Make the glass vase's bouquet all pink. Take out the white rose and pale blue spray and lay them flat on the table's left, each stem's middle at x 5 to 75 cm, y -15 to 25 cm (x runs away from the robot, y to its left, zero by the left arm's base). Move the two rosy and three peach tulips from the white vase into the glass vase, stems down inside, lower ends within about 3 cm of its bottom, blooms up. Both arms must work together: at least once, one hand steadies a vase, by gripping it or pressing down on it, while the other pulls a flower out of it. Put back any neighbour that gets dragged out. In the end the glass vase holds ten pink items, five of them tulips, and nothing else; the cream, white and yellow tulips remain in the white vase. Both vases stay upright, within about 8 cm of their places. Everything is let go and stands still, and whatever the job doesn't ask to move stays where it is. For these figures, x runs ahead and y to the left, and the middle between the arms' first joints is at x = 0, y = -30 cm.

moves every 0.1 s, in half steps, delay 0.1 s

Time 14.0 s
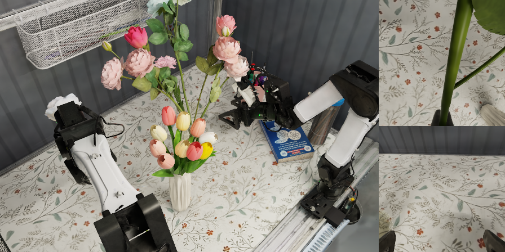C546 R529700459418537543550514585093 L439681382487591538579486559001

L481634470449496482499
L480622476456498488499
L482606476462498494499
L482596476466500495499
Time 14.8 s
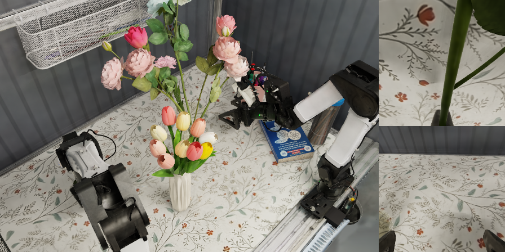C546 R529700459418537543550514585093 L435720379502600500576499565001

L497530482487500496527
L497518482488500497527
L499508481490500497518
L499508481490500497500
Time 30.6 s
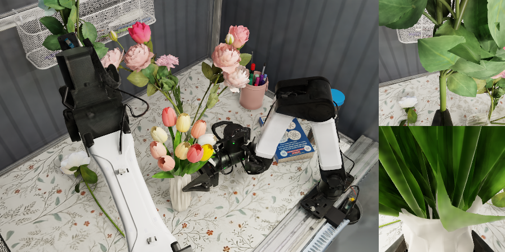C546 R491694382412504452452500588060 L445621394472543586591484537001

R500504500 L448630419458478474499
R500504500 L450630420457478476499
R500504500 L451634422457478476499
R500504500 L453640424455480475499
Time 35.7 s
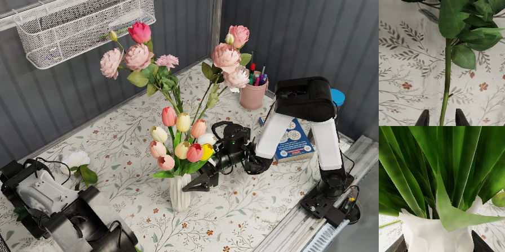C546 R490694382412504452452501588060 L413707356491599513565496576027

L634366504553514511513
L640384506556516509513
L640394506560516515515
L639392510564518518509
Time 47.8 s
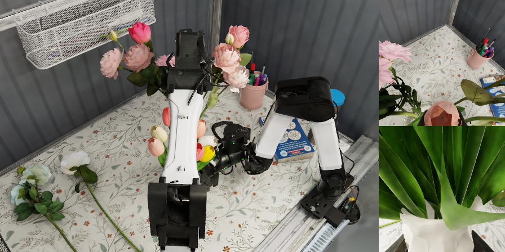C546 R490694382412504452452501588060 L502644432507559581599487501023

L499514504494498507520
L492510498495498505513
L492506500
L494508500
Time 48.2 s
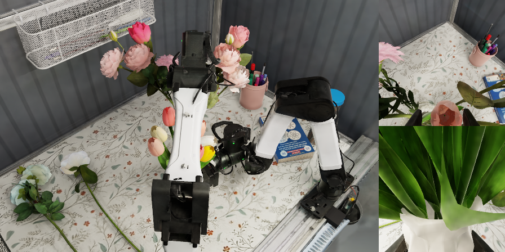C546 R490694382412504452452501588060 L504646433505560580600490501042

L494508500
L494512500
L496514501
L496508501
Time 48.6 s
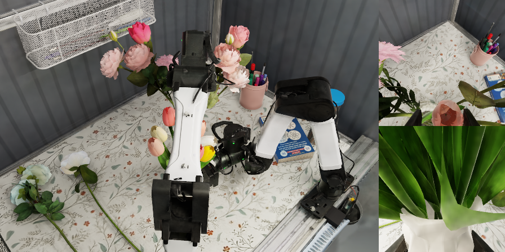C546 R490694382412504452452501588060 L503646433504561579600492501043

hold
L498496499
L500496500
L500496500
L500496500
L500496500
L500496500
L500496500
L500496500
L500496500
L500496500
L502496501
hold
L500496500
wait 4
L498480485504500499500
L495462472509498498500
L476442429514492502500
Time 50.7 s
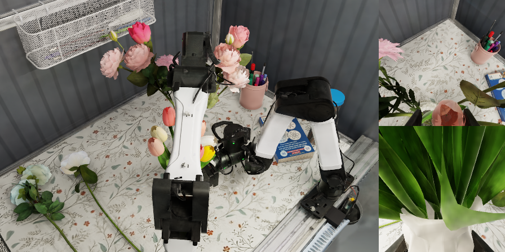C546 R490694382412504452452501588060 L503648433504562578600492501043

L458416389522484504500
L436404356531476507505
L420400347541470509505
L413426349545468508507
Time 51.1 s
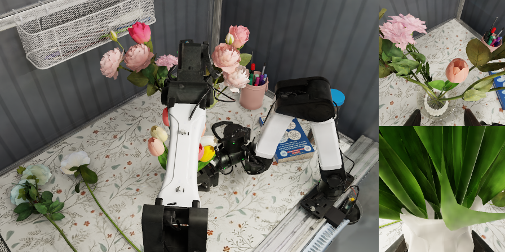C546 R490694382412504452452501588060 L498641414498558581600495507046

L416454356545466508505
L427484359547472503508
L436498358549476497506
L461524365549488480500
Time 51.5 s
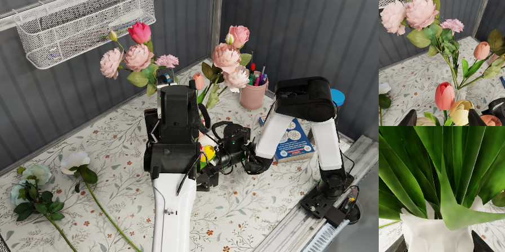C546 R490694382412504452452501588060 L486636387483541590598496520055

L485542373549498464500
L503552407537504463500
L511552439524506467500
L515526477514506479500
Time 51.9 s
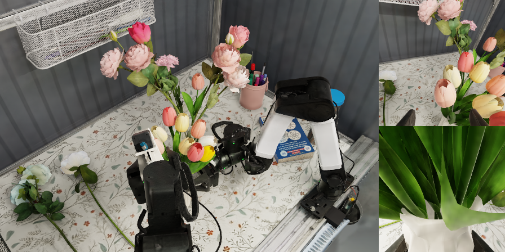C546 R490694382412504452452501588060 L480644366480525595595482525056

L511518497508506486500
L509514505503504490500
L508512502502504494500
L506512502
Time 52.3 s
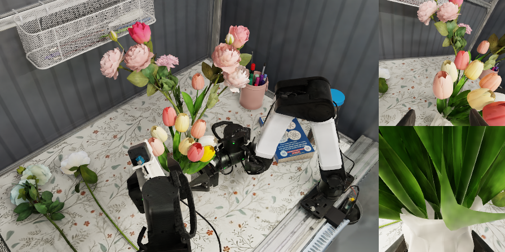C546 R490694382412504452452501588060 L481645363483519597594473522056

L506514502
L504512501
L502506501
hold
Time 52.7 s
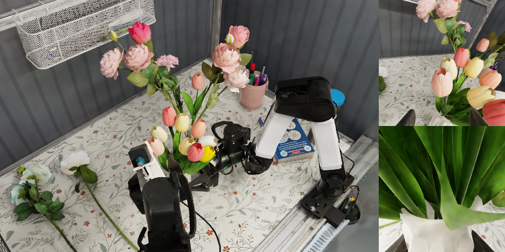C546 R490694382412504452452501588060 L482647363485520597594472521056

hold
hold
hold
L496498515504500501500
L493494531508502500500
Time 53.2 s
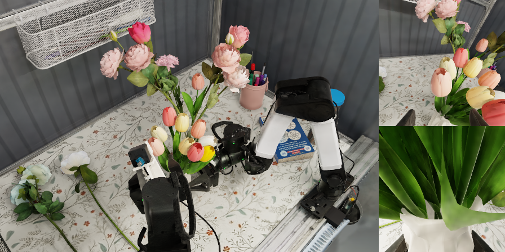C546 R490694382412504452452501588060 L482647363485520597594471520056

L492496543508500500500
L492504552
L492502550
L493498546
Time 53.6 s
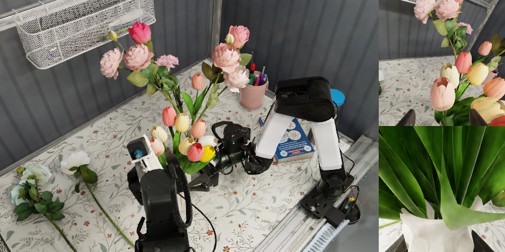C546 R490694382412504452452501588060 L481648369485519597593471520056

L493494540504500501500
L494490538
L495494532502500501500
L495492526502500501500
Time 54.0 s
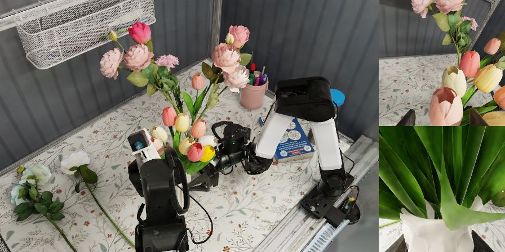C546 R490694382412504452452501588060 L480652376485521597593471521056

L498484516504500501491
L497476510506500502491
L498474506506500502481
L499474504506500502486
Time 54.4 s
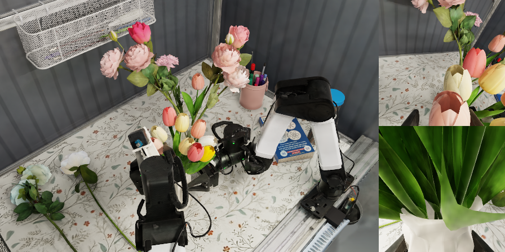C546 R490694382412504452452501588060 L479655379485523596593471521045

L499472504506500502460
L497470503504498501464
L491474502503496503475
L493482502501496502475
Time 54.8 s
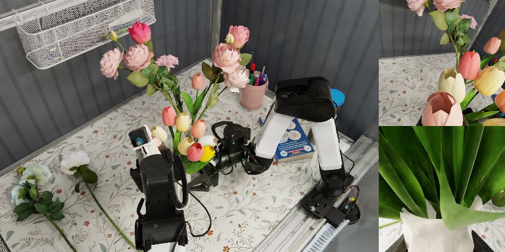C546 R490694382412504452452501588060 L480653379487521597594471519025

L494490500499496502475
L494490500
L494490500
L496492501
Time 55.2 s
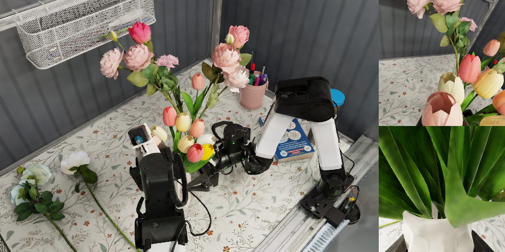C546 R490694382412504452452501588060 L480652379486521597594471520025

L496496501
hold
hold
hold
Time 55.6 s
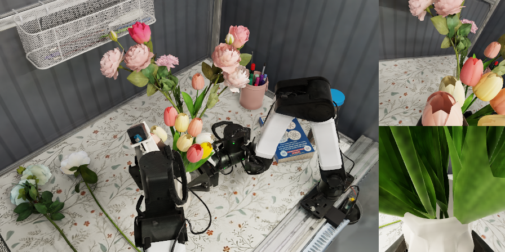C546 R490694382412504452452501588060 L479651380485521597593471520025

L499494496496502499490
L498488493493504496490
L493464488493504494490
L492446485495506495490
L490428483498506493490
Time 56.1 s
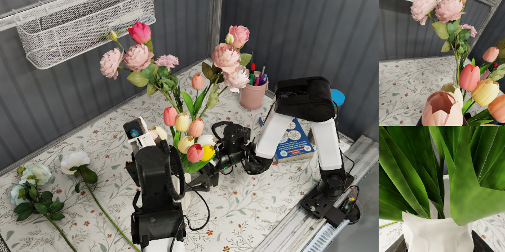C546 R490694382412504452452501588060 L478645379485522596593470521025

L491420481498508493490
L491416479498508491490
L495418480498510491490
L498418479498510491490
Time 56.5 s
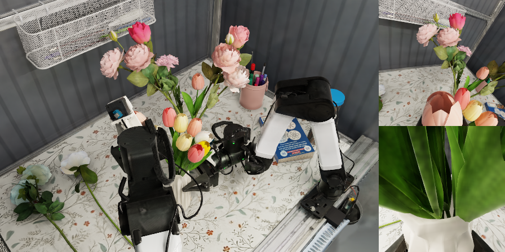C546 R490694382412504452452501588060 L473628376484519597592468522025

L500420479499512489490
L500418477499512489490
L501422475499514487490
L503426476497516487490
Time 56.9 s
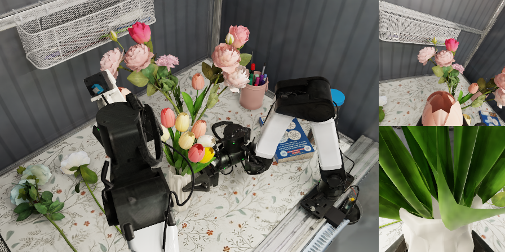C546 R490694382412504452452501588060 L469609372484514598592466520025

L505430474496518486490
L506420477499520487490
L506408477503520488490
L506390487514522496490
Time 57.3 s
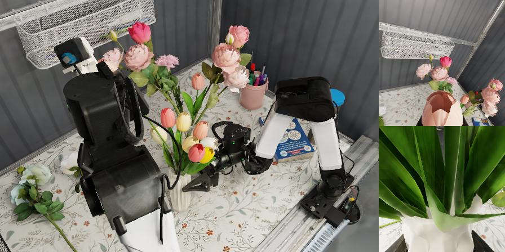C546 R490694382412504452452501588060 L466592368485510598592464517025

L504376499522524504490
L499400541524526525490
L493424579525524544490
L498492612511524543490
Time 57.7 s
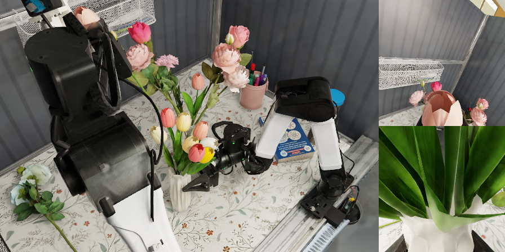C546 R490694382412504452452501588060 L463567368491493599595471506025

L507534624500522537490
L525552598495522526490
L527548568493518517490
L519528534497512510490
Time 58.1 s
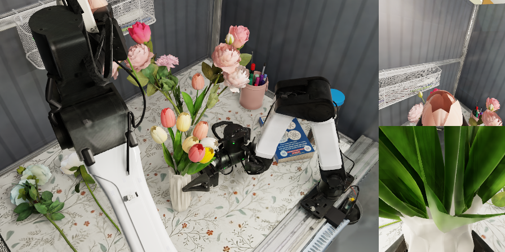C546 R490694382412504452452501588060 L463572385502493600599484497025

L516510517500510508490
L511508511501508504490
L509510511499508504490
L509512511499508502490
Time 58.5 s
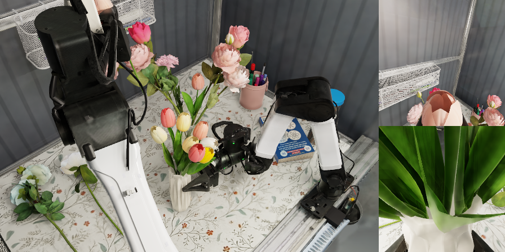C546 R490694382412504452452501588060 L464573387504493600599487495025

L509512511498508501490
L507512510498506499490
L509506505
L505504504
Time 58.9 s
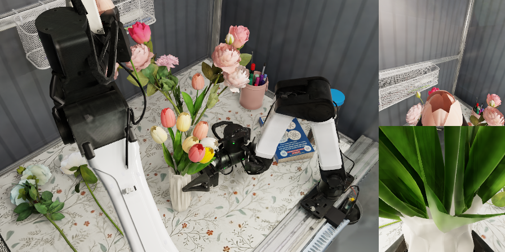C546 R490694382412504452452501588060 L464574388505494600599488494025

hold
L503496497
L501496496
L501496496
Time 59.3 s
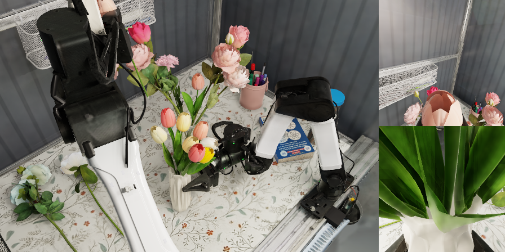C546 R490694382412504452452501588060 L465575389507494600599488492025

L501496496
L501496498
L501496496
L501496498
hold
L501498498
L501496498
L501496498
L501498496
L501498496
L501498496
hold
L508500515502502499506
L514504531507502496500
L526524555505506491500
L528546572500506485500
L529560581496506484500
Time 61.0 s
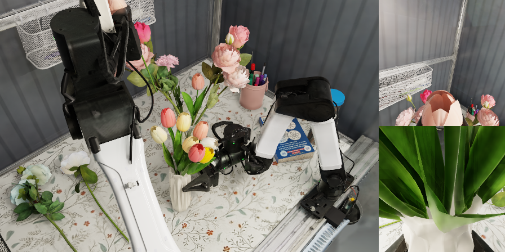C546 R490694382412504452452501588060 L470576393511492599598487488025

L530568585496506486500
L526580584489506489500
L523592583484504491500
L518594576480504497500
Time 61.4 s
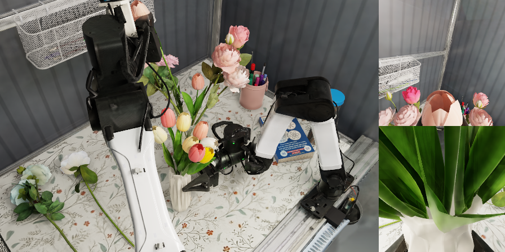C546 R490694382412504452452501588060 L478586404517494598596481482025

L519594567479504502500
L518582563483504508500
L517580559484504512500
L517584559484506514500
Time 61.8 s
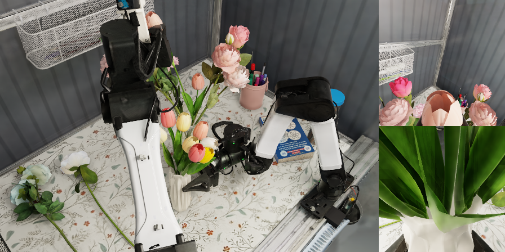C546 R491694382412504452452501588060 L483596412521502598596480479025

L514586560485506517500
L516594563483506516500
L520600564481506516500
L522610562477508514500
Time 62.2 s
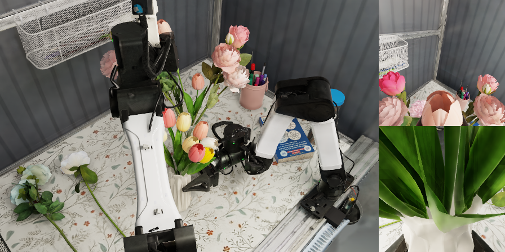C546 R491694382412504452452501588060 L486603417525507597596484477025

L522620562475508516500
L521626560471508515500
L521628558470506512500
L520626553468504512500
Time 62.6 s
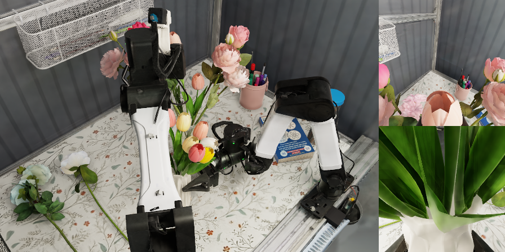C546 R491694382412504452452501588060 L491618426529519594596489473025

L517618550468504512500
L517612544468502512500
L513616541464502511500
L511616536462498510500
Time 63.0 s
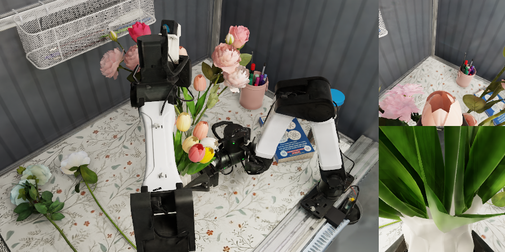C546 R491694382412504452452501588060 L495633434530532590595490472025

L507616533458496509500
L505592528467496507500
L503568526474496505500
L500552515481498503519
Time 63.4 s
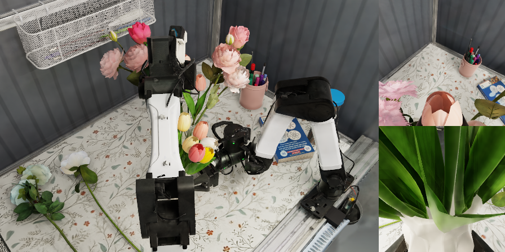C546 R491694382412504452452501588060 L497643439528544586596490474025

L498544508485498502519
L499542502487500503512
L499540504489500501500
L499538504489500501500
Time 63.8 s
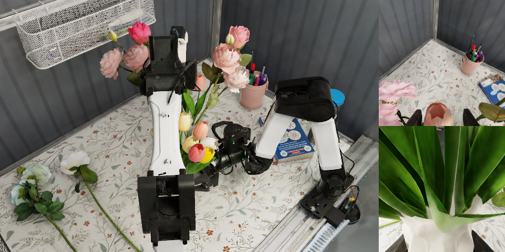C546 R491694382412504452452501588060 L497644440527546585596490475043

L498538506489500501500
L498536506491500502500
L499530504493500502500
L499514502
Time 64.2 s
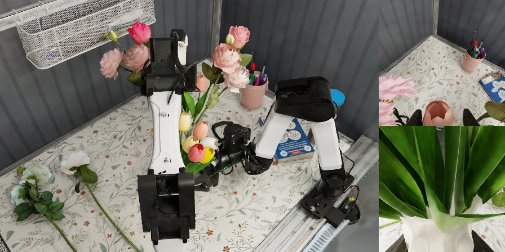C546 R491694382412504452452501588060 L497648441527549583596490475043

hold
hold
hold
R499500498502500501514 L493492479498502499500
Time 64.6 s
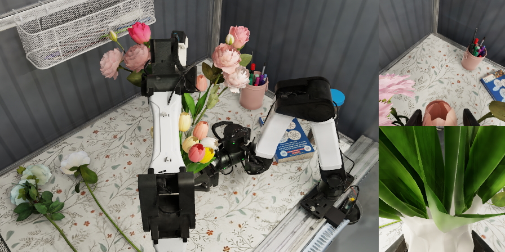C546 R491694382412504452452501588060 L497649441526550583596490475043

R501500498502498499511 L487484459
R517496505502496499522 L478464423
R529472514504494507515 L470428390
R557462526503498503508 L458386366515500500500
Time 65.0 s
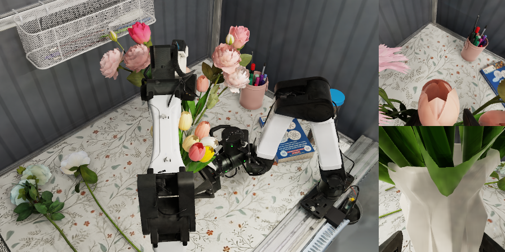C546 R493702382414514451452508587082 L496654435527556578596488475043

R574448539502502501500 L455368355522500502500
R584414542499508498490 L458384351526500505506
R587396539495514495490 L464408353525500507506
R570378524493520490480 L466442355526500509512
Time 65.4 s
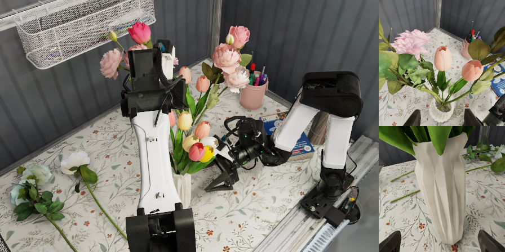C546 R507698389413521455457514589079 L489639413524551583597492477047

R554376513490524485485 L463456359532500511509
R540380507488528476479 L461480363536496514515
R529376508488530470486 L462490367539494517510
R518356511492528475493 L466520383538490519515
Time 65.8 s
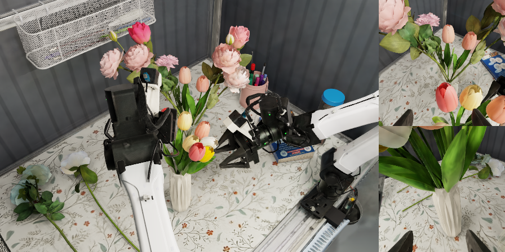C546 R516680391410523463466517592055 L482638392519545587598497480061

R514346516497528481500 L468540398536486518510
R508364517501522490500 L482566422536486514515
R505382512502514501500 L494576438534486512510
R504422507503508505500 L514578458536490506511
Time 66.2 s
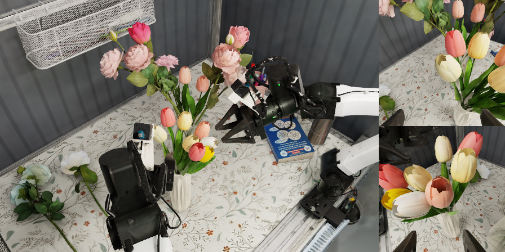C546 R517656392410533473479521595048 L477654371508536593599505490082

R501444504502506509500 L521574469537492500507
R499452502503504513500 L529564485541494495500
R498444501503504518500 L538560498542496491500
R496438501505502520500 L542554522534498491500
